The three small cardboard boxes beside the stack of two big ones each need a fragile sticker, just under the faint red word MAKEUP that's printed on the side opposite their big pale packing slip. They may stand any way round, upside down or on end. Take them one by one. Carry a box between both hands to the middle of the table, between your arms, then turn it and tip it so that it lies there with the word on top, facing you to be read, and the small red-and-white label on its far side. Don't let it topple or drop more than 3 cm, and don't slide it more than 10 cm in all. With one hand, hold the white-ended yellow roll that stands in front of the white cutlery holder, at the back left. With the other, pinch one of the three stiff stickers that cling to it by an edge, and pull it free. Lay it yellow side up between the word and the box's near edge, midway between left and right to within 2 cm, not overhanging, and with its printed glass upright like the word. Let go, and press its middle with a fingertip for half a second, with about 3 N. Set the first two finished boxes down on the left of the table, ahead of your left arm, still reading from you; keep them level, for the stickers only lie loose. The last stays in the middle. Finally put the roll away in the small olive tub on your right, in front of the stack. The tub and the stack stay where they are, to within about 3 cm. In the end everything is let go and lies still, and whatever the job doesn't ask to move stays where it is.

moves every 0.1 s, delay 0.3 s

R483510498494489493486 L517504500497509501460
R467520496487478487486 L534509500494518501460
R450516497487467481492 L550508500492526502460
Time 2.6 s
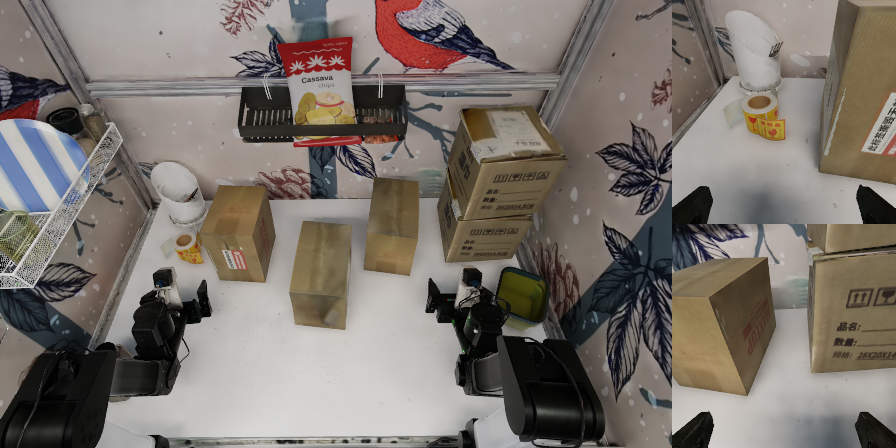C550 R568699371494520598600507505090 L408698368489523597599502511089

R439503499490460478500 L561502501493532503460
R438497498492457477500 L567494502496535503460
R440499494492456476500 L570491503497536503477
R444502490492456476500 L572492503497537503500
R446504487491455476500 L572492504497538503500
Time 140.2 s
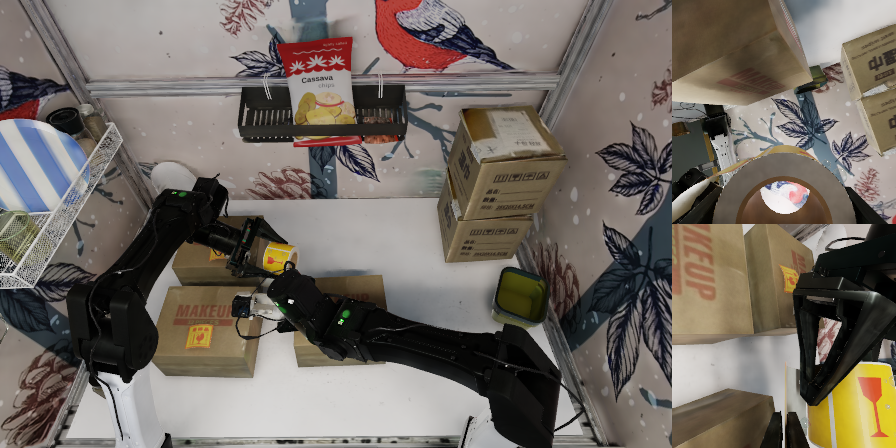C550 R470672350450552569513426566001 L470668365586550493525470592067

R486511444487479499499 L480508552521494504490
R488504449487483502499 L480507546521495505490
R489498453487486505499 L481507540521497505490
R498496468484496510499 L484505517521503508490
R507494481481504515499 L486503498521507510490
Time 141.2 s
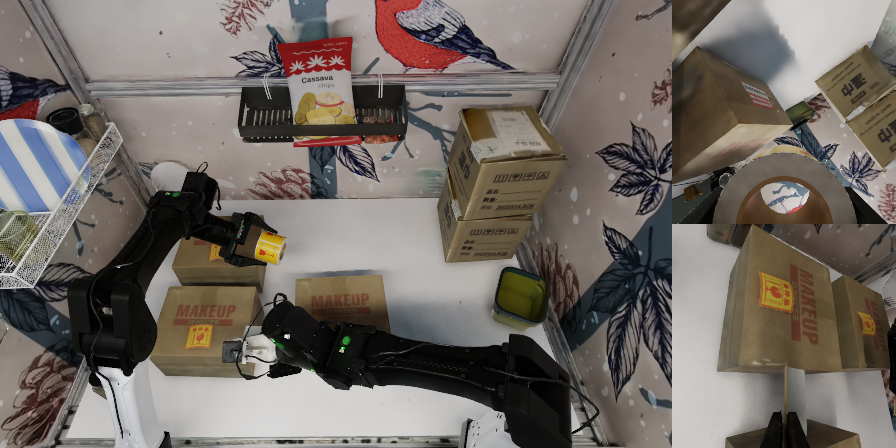C550 R464679327431561540508452587001 L460676375577562511534444576067

R518488503469523529500 L490493447528520520490
R519488503469523529499 L493499450528519521490
R519488504470524529500 L495500453528519521490
R520489504470524529499 L500504456529519520490
R520489505470524529500 L503505460530518519490
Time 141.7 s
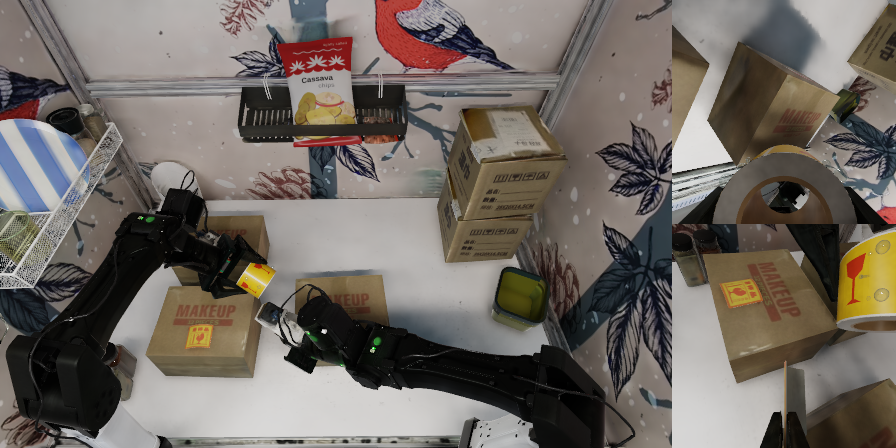C550 R473679330427554542545492589001 L457670351566574515562436545067

R521490506470524529499 L508511466531518518490
R521490506470524530499 L511513471531517517490
R521491505470524530500 L516518478532518516490
R521491505471524529500 L519521483532518514490
R521491506471524529499 L522526490532518513490
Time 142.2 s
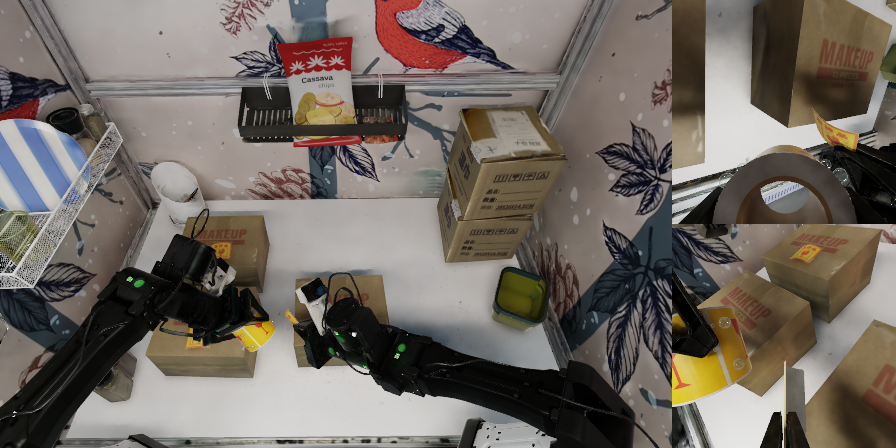C550 R482679333426547549567537565001 L461676325553583519583445506067

R522492508471524529499 L525527497533517511490
R525495509471525529499 L526531505533517510490
R526498509471525529499 L527533510534516509490
R527501508473525527499 L524533516533514509490
R528504509475524525499 L522533520532512509490
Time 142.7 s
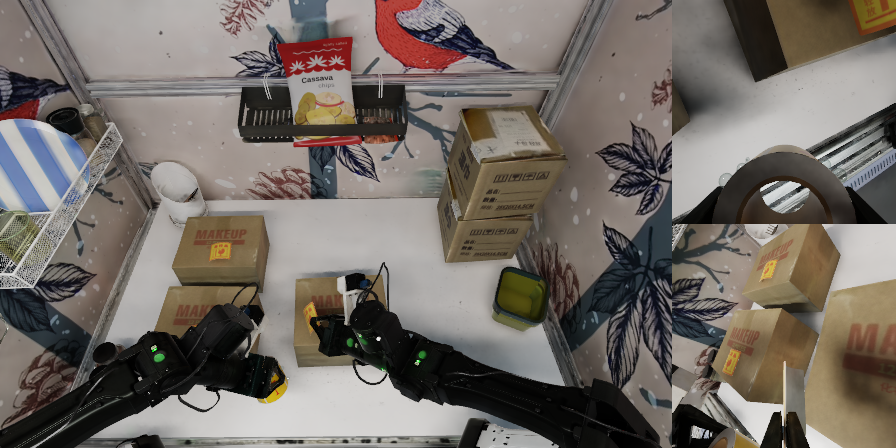C550 R490678336428542555562575524001 L468693309544587524587466464067

R526505508480521520499 L519528521527509507490
R524507507484518516499 L517523519524507504490
R515503504490512511499 L517511520519504499490
R509501502495507507500 L516504520515501495490
R505498501498504504500 L514502520512499495490
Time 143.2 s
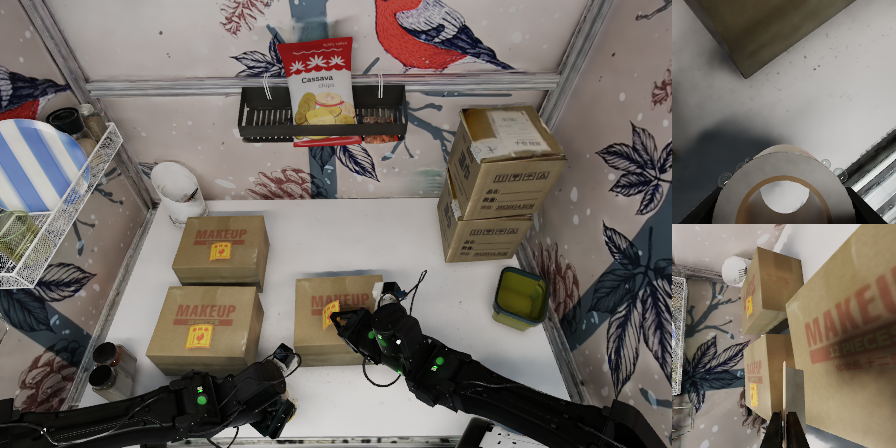C550 R500681339434541563541590485001 L471713306534587535580493440067

R504497500500502503499 L511505517510498495490
R504497500 L507506514508498497490
R504498500 L505505513507498498490
R503498500 L508498514508498497490
R502499501 L507496513507498497490
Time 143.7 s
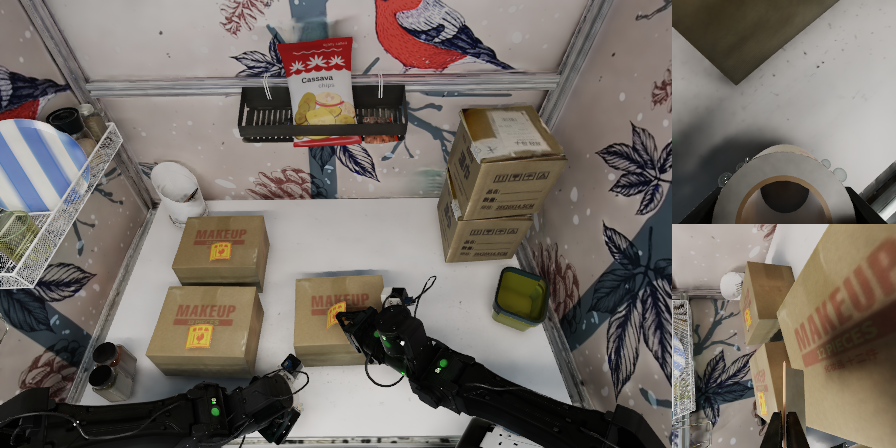C550 R502682339435541564535591478001 L472720307534585539578497437067

L505496512507498498490
L504496511506498499490
L504496511506498499490
L504496511506498499490
L503496510505498499490
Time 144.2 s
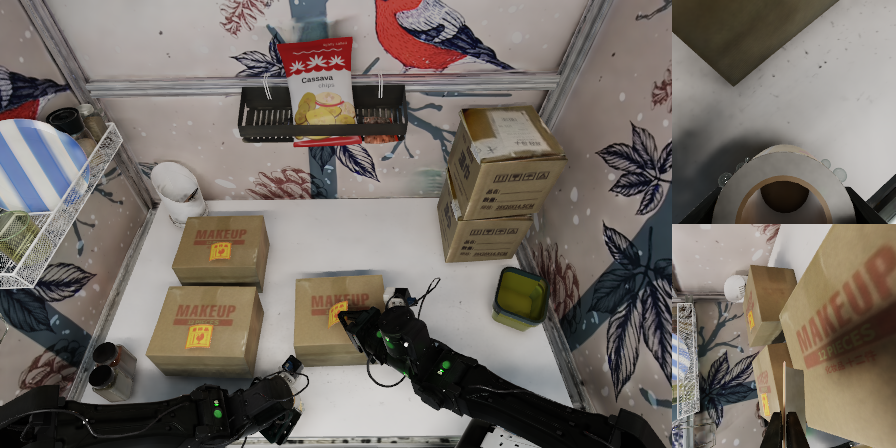C550 R502681339435539565534592479001 L473720308536584540578497437067

L503496507504499498490
L503496505503499498490
L502498503
L501499502
hold
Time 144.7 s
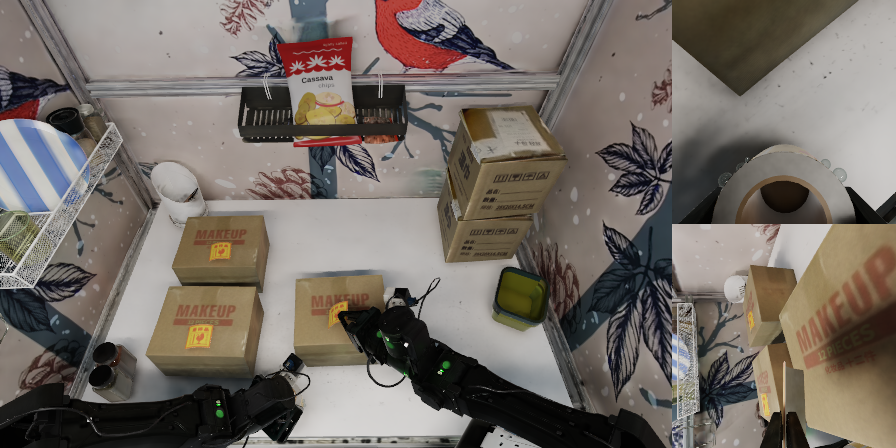C550 R502681339435539565534592479001 L474719310535582545579500438067

hold
hold
hold
R499500500 L499501499499500500521
R497501500501498501499 L499500499499500500521
R498507500 L499501499499500501509
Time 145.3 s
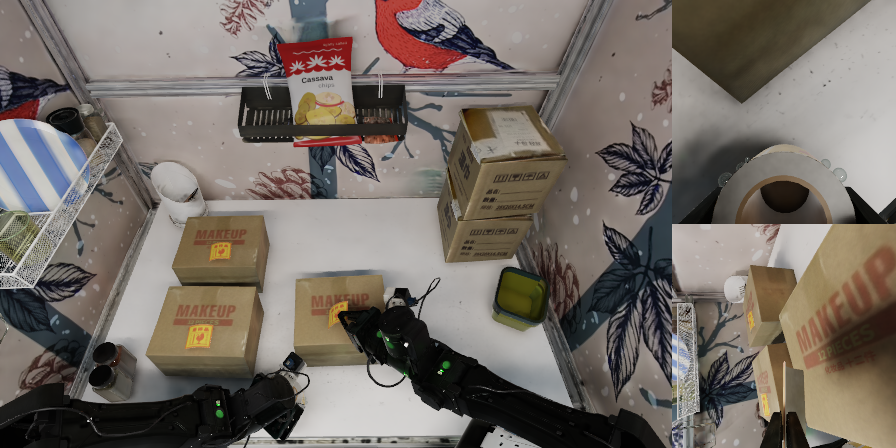C550 R502681339435539565534592479001 L474719311536581546579500439067

R499513501501497500500 L498501499499500501495
R499516500499497499500 L492499496498500504500
R499515500499497498500 L486496492497499507500
R497509499499497499500 L485485491497499506500
R496505499 L489472491498499503500
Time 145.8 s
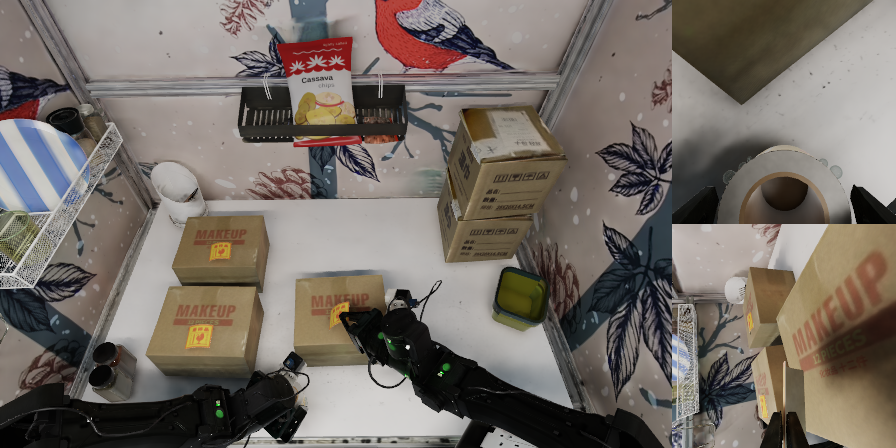C550 R504684340435539566534592479001 L474719311536581546579500439082

R500514495496498495514 L496462493500500500500
R505525490492498491514 L499460492501502499500
R507525488486498486518 L500461500501501500500
R508520487482497482508 L500462508501499501500
R510511487480497481500 L496453526503494500500
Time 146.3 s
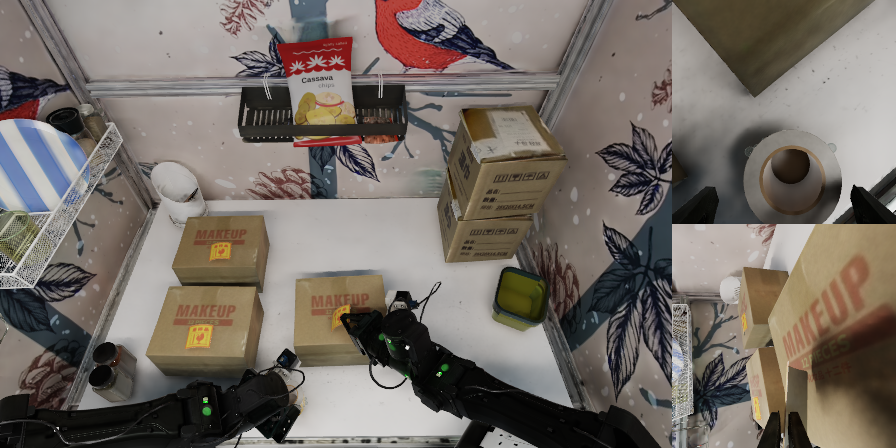C550 R504687340436541565536591478014 L472709309536582545579500438082

R512505487480498481500 L490444540504489498500
R517510483480498480500 L476445549505484497500
R520515480479498479500 L465449550506482497500
R521512479481498481500 L455458549506481497500
R520506481483499484500 L452458549507481496500
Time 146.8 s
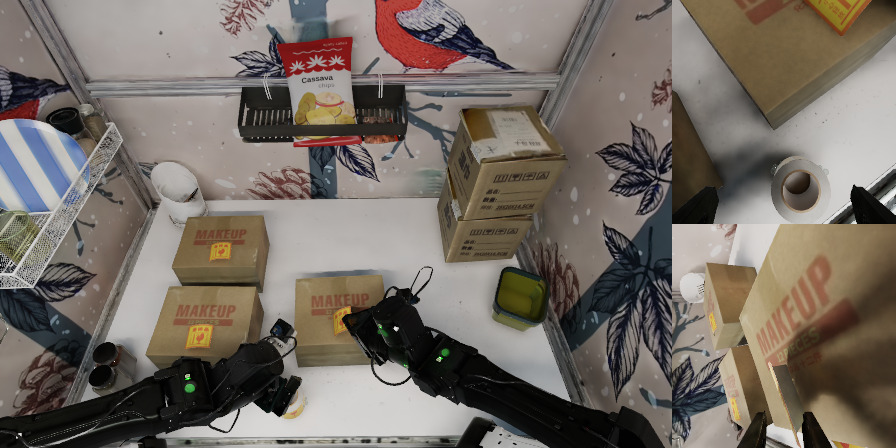C550 R507687338444561556550579464021 L471689322534576555586498449082

R511495488487499488488 L454455550510482494500
R502485495489499491488 L457453551511483493500
R491484501492498494484 L459453551513484492500
R485488503493498497491 L461451554514485492500
R483502507491498497500 L459454554515487492500
